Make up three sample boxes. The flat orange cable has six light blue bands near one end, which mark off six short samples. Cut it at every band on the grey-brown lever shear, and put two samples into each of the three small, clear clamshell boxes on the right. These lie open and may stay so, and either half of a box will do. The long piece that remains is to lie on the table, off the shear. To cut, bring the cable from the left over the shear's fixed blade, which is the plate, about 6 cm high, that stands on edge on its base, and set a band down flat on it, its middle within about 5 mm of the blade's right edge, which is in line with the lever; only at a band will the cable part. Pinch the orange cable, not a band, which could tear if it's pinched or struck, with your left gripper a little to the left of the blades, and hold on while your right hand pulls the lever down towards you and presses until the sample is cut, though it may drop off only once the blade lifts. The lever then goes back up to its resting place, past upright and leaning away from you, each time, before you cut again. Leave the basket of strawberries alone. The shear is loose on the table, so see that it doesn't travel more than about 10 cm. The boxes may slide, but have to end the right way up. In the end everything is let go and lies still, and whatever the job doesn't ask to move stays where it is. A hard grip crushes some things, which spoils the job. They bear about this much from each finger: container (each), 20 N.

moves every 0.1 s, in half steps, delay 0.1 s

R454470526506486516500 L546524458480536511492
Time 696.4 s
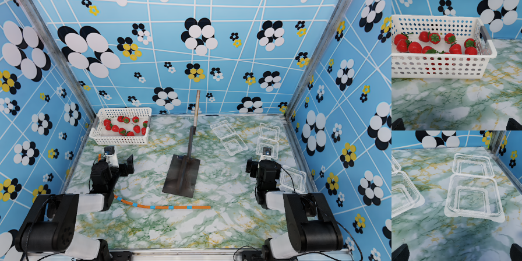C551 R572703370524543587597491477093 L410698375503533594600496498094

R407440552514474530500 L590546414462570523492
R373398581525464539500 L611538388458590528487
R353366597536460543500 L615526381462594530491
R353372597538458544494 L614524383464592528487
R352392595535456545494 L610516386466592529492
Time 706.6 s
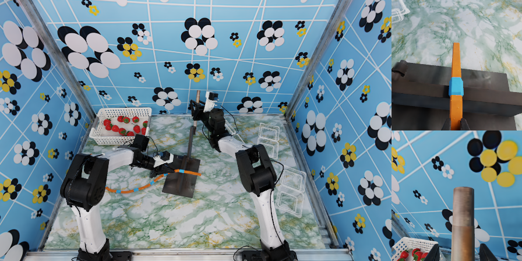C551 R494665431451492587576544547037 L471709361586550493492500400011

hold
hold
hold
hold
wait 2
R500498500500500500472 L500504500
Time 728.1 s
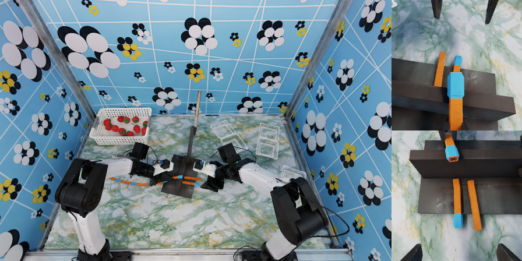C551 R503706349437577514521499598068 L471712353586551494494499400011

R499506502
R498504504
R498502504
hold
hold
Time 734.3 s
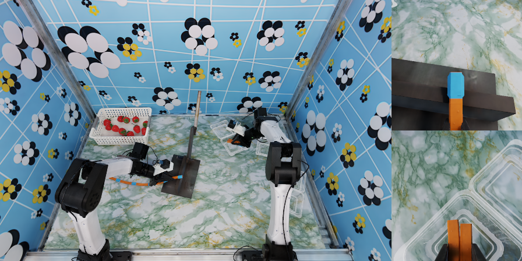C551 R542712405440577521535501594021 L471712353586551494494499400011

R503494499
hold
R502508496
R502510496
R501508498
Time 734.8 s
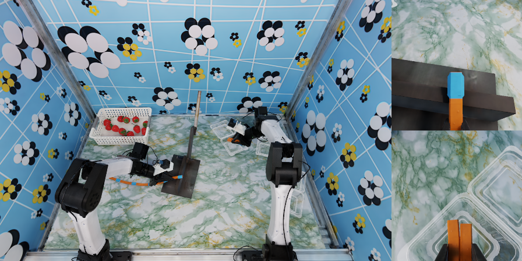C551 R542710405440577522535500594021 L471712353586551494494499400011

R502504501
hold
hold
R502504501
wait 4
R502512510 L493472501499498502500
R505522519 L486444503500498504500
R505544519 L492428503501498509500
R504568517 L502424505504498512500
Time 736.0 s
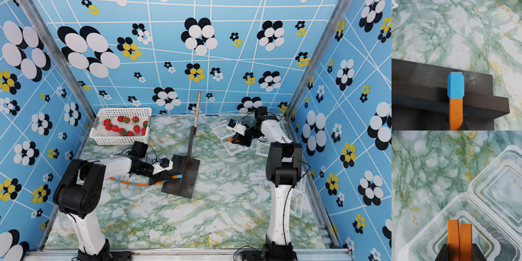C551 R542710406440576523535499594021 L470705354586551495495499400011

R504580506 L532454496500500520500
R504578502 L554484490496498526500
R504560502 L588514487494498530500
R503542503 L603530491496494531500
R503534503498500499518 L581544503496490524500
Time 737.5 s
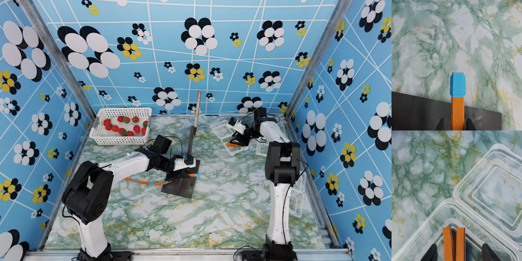C551 R541709410435569533548504587043 L489705354574567496496499400036

R408314549540550575506 L468472500499496487520
R404322543539550577508 L413474496499494476510
R410324540541550578505 L364472493499494465500
R422326537541554578508 L357484490502496464500
R433324537542558576506 L381496483508502466500
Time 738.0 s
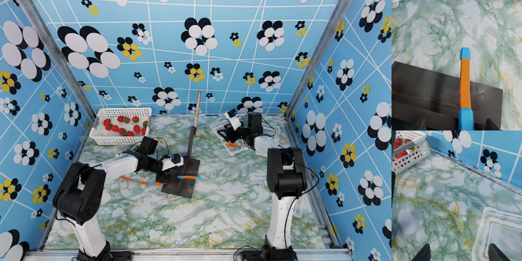C551 R525694412430540559569517571054 L474706356579561501505496400055

R437324532540560575508 L452512474508510475500
R441326527540560575506 L505520467506514481500
R444338520537554567507 L537520474504514486500
R449354513534546560500 L546520478503510488500
R464388509527534544500 L532512481499506491500
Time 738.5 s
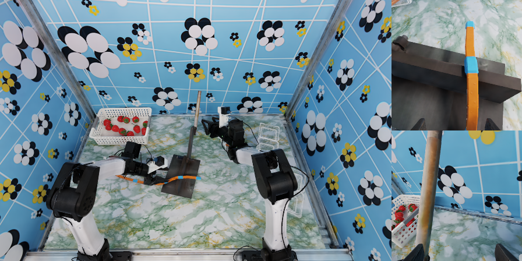C551 R508679415442508581578536552066 L465711356584554504504500400055

R474418504520522530500 L518502484497504492500
R492438508516514520500 L505500487496502494500
R502450510514512512500 L502500484494502493500
R503454508515508511500 L501502481494502493500
R501456507514506508500 L501502481493504495500
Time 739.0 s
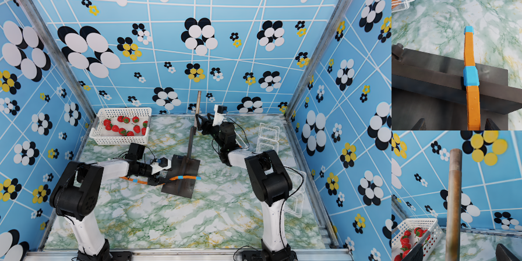C551 R504672415450498586578543546067 L468711356585553504504502400055

R498456506514504508500 L501502481493504495500
R498456506514504508500 L501498487495502496500
R497460503512504507500 L500500489
R497474501508502506500 L499502493
R498488499
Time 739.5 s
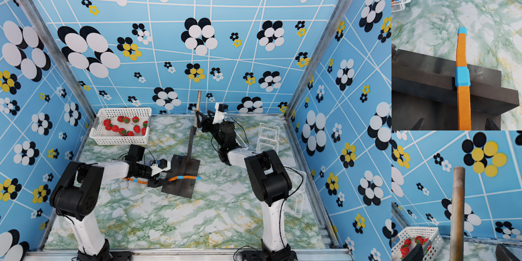C551 R504668415452492587577543546067 L469712354586551502502500400055

hold
hold
hold
hold
R489508521496502498500 L509502495500504500486
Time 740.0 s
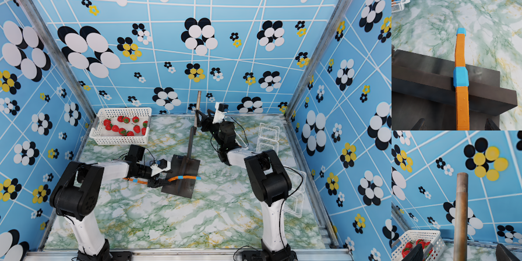C551 R504666415452490587577543547067 L469711354586550502502499400055

R478512543493504497500 L517506490500508500486
R466514562491502496500 L519508491500508500487
R462520566489500495500 L518508492500508500494
R466520562489500495492 L512502498502506501492
R471520553491500496492 L507498503504504500494
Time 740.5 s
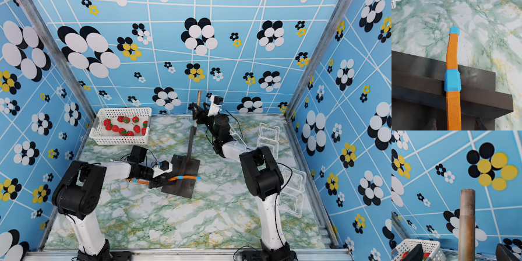C551 R498663425453488587577543547066 L470713352586551498500497400035

R481518535491500496472 L507494505504504500492
R487516521493500497476 L508494506506504500494
R492518508493500497488 L508494508507504499492
R496518505494500498500 L508494508507502499494
R497520503493500497500 L504496506504502500492
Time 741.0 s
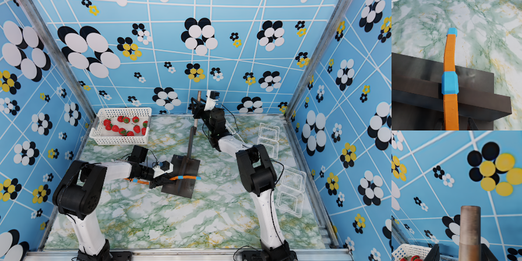C551 R495662431453488587577543547037 L471713351586551497499497400022

R497520503493500497500 L502498505503500499494
R497518501494500498500 L502498505503500499490
R497516501494500498500 L499502502500500500492
R497516501
R499512502
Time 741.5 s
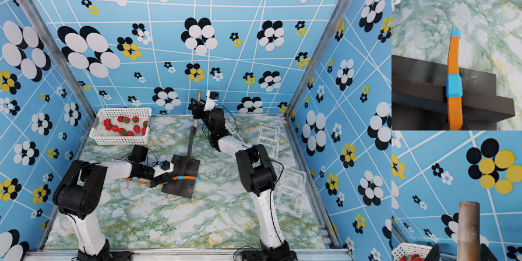C551 R495664431453489588577543547037 L471712352586551498498499400011

R500508500
hold
hold
hold
R500498500501500498472 L498498499
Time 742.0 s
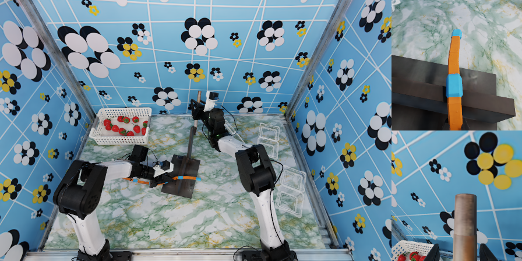C551 R495665431453491588577544546037 L471712352586550498498499400011

R500498500501500498472
R481430477525492502486 L496498500
R461360453549482503494 L496498500
R443316418567472500493 L496498500
R424272382583462498493 L496498500
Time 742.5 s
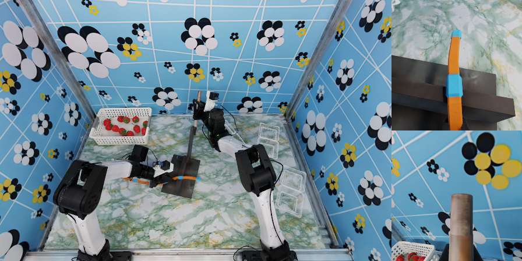C551 R495665432454492588578544545016 L471712352586551497497499400011

R422272366586458490490 L496498500
R421274350588456482490
R419280330588454471490
R418294317585450462490
R417332303578448448490
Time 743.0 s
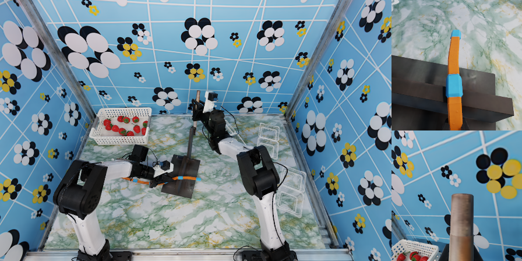C551 R494659425452487586580534550016 L471712352586551497497499400011

R418372297572448437490
R420422287564448425490
R422472288556450413490
R425500285565448412490
R432524288572446415490
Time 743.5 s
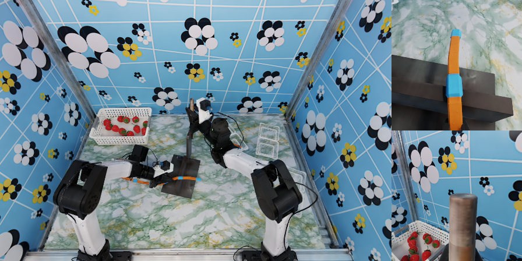C551 R487645397438486578578504563016 L471712352586551497497498400011

R438554295576448410490
R443580303578452407490
R448602314583458405490
R453620322588462402490
R457638333592464404490
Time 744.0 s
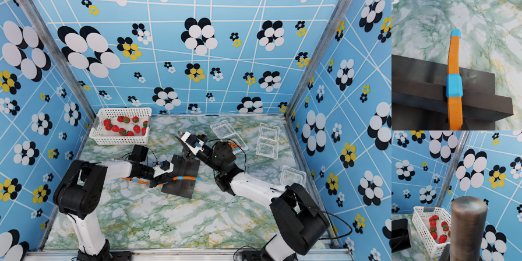C551 R478646363419486556556457570016 L471712352586551497497498400011

R462650346594468405490
R471660367593472407490
R480666388592478408490
R492654421586488419490
R501636451581496430504
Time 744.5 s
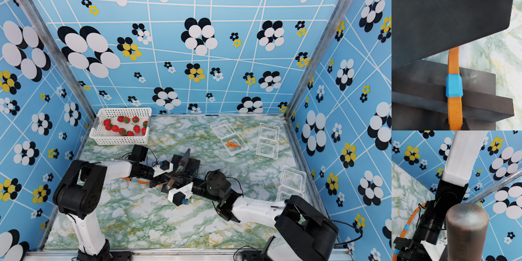C551 R468667331405503531514416552016 L471712352586550497497498400011

R521688439549486423490
R541744417521476409494
R558734422499478413494
R575728423483480415494
R578720426483480417504
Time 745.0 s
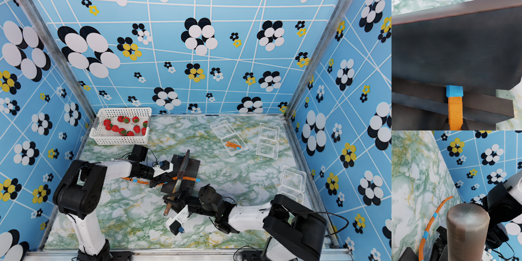C551 R465684320405519524489406532015 L471712352586550497497498400011

R577714428482482419500
R575712429484482420490
R577712430484482420490
R577712430484482420504
R575712429484482420500
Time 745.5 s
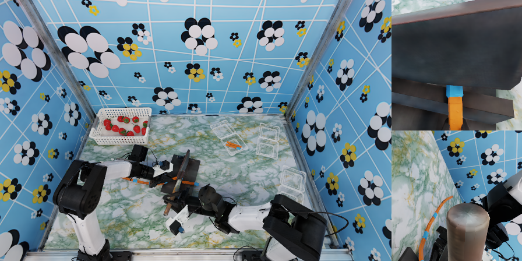C551 R465684320405519524489406532015 L471712352586550497497498400011

R575712429482482419500
R577712430482482419490
R559602453485484459490
R542494478486488498504
R524394504485492537500
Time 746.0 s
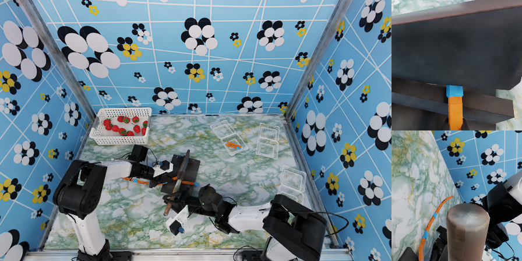C551 R466684319405519524489406532015 L471712352586550496497498400011

R500294526488498575500
R506256570459510593500 L497500503
R522224604435518605490
R544226640422526609490
R564248659418534604504
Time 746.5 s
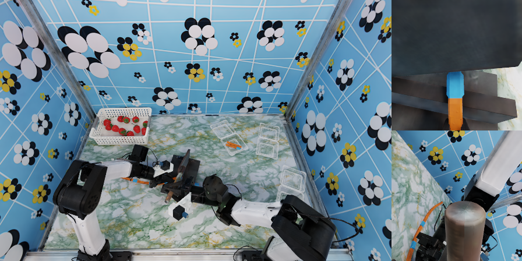C551 R468666331403503525512417555015 L471712352586551497498499400011

R574298680413544596500
R579344695407550587490
R580406709404554579490
R580460719397558570504
R576518718392558561500
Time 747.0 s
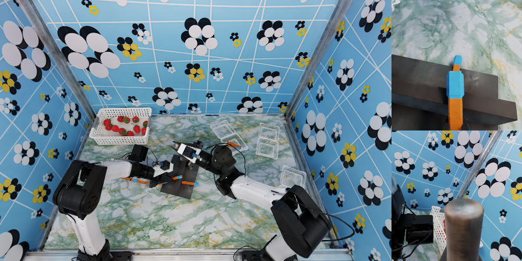C551 R476647361413487547548457577015 L471712352586551497498499400011

R571572714385558552500
R563598702397546550500 L496470498498500504500
R556614692409538551500 L490438498500500506500
R559626687424536547514 L499424508501500513500
R563634682435538542506 L509424521503500519500
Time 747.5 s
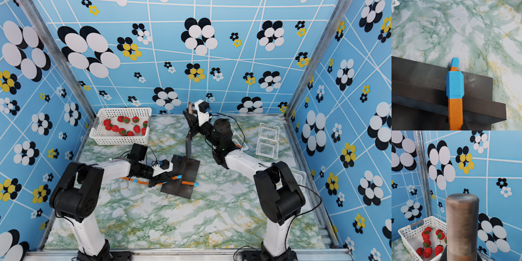C551 R486647399432486572571510569017 L471707352585552497498499400011

R571650664439542531500 L536456522498500530500
R597644657444550525495 L561488515494500541500
R589642626449544518500 L589520509490500544500
R574638598454538511500 L600546515490494546500
R558610563465528505500 L572574515486490538500
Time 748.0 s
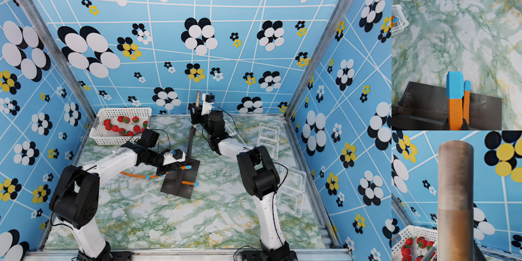C551 R492667426447496585577539550021 L483696356577564499494505400011

R547582539473520502500 L543578511488488530500
R540556523481514499500 L512558512492488520500
R539550521484514498500 L502532516497490512500
R518482510505508504515 L501520518500494506500
R499416497526500511515 L502518516500496504500
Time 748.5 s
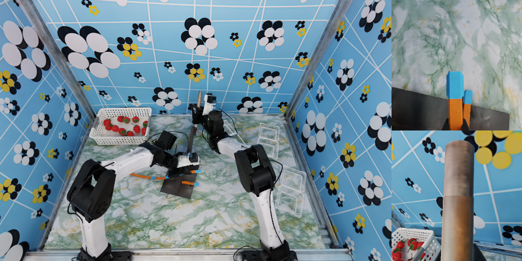C551 R494673430451500587578544544024 L490704356567574497496500400011

R498424499524500510509 L503518514
R502436501520500508500 L504518512
R507462503511502505500 L504516512498498504526
R509482504 L503514508498498504526
R509484504 L483494504499498491535
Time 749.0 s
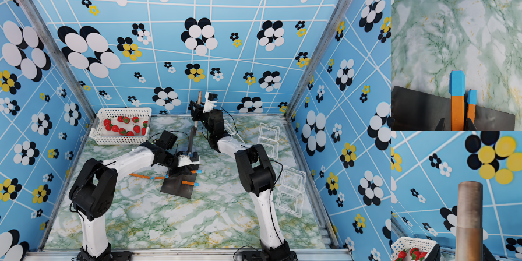C551 R494667431452493587577544546035 L490707358566575498498499400036

R509484504 L465466501500498478520
R509484504 L415464495499498461510
R509484504 L370460494501498446500
R509484504 L369470491506502444500
R507484503 L389490486509506452500
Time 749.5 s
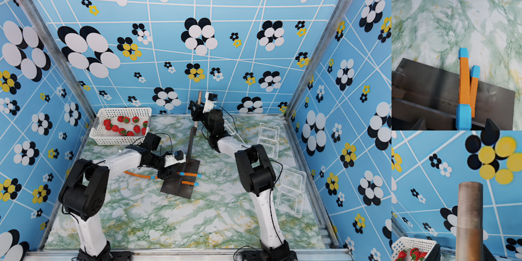C551 R494667431452492587577544546035 L474708360575566501506495400055

R504488502 L461502479511514463500
R502492501 L514510476511516474500
R502496501 L544514477508516482500
L550516480504512486500
L537506483500508489500
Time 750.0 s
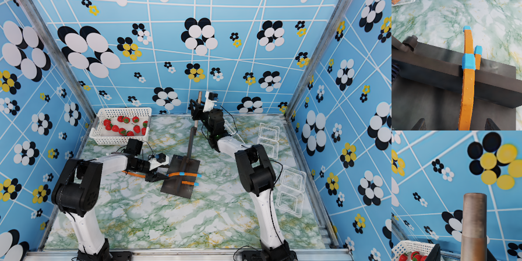C551 R494665431452490587577543547035 L466711360584555503504499400055

L523498486499504491500
L511496485497504492500
L508496482495504491500
L507498479494504493500
L507498479494504493500
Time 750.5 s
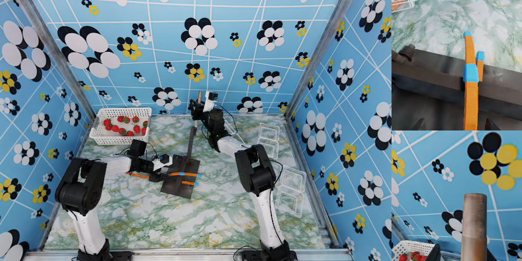C551 R494665431452490587577543547035 L469712361585553504503502400055

L504498480494504493500
L505494487496504494500
L503494493
L502496496
hold
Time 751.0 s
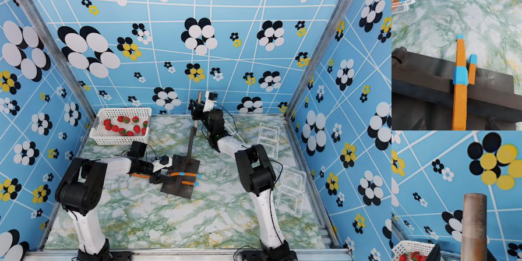C551 R494665431452490587577543547035 L470712358586550501502499400055

hold
hold
hold
L507498499499510502486
L515498495501522503486
L518496499502524501487
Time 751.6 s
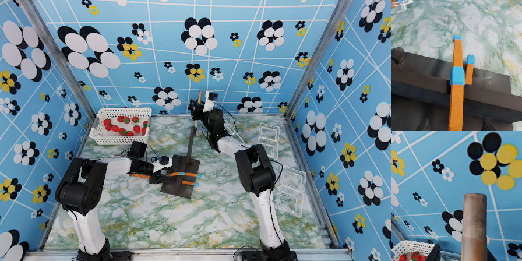C551 R494665431452490587577543547035 L470711358586550499500498400045

L512498496502522501494
L504502491500514500492
L500502494500510500494
L502500496500506500492
L502498501503504499494
